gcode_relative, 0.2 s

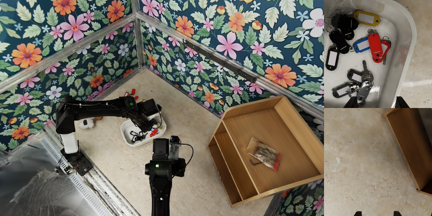R 292 -155 214, 55 -17 -82, 38 -82 43, 33. L 355 114 131, 26 -6 -96, -13 -99 3, 36. Camera 60 -259 1010, 41 37 -83, 67 -74 0

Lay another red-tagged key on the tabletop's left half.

T1 G91 G1 X0.0 Y0.0 Z0.0 A0.0 B0.0 C0.0 S33.6
T2 G91 G1 X0.1 Y0.3 Z-0.7 A0.2 B0.1 C-0.2 S35.9
